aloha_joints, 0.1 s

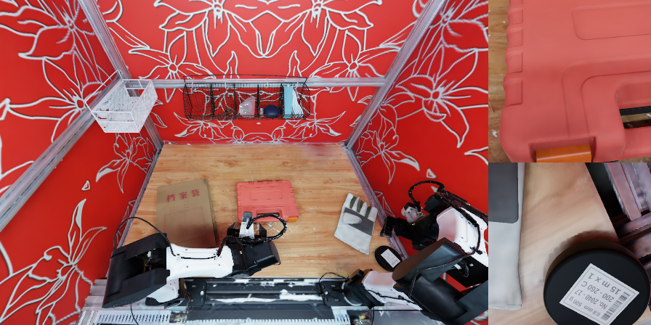R joints -50 79 61 -69 0 -24, 147 -483 113, 3 -3 -100, -45 -89 2, 96. L joints -74 88 40 -16 -55 -58, 208 57 86, 86 -3 -51, -4 -100 -1, 97. Camera -59 63 787, 65 1 -76, 0 -100 -1
[-1.286, 1.530, 0.699, -0.278, -0.965, -1.007, 0.99, -0.865, 1.380, 1.070, -1.203, 0.007, -0.414, 0.99]

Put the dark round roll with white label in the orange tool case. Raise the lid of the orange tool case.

[-1.293, 1.518, 0.678, -0.263, -1.013, -1.015, 1.00, -0.935, 1.395, 1.088, -1.220, -0.019, -0.474, 1.00]
